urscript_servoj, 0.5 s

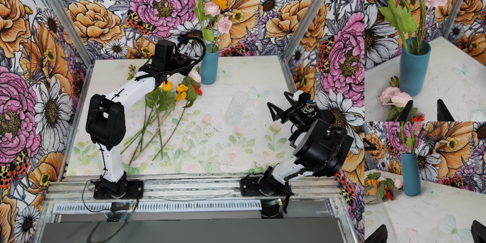R joints -41 88 20 66 -73 0, 318 -369 185, 85 53 0, 53 -85 -1, 94. L joints -27 111 91 -4 21 -3, 486 -18 251, 60 -71 -38, -70 -69 19, 28. Camera -160 22 888, 48 1 -88, -1 -100 -2
servoj([-0.7135, 1.5299, 0.3524, 1.1594, -1.2666, -0.0035]) # right
rq_move(2) # right
servoj([-0.4731, 1.9458, 1.5950, -0.0660, 0.3595, -0.0591]) # left
rq_move(181) # left

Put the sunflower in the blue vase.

rq_move(1) # right
servoj([-0.5548, 1.8601, 1.6125, -0.6465, 0.1419, -0.0783]) # left
rq_move(164) # left
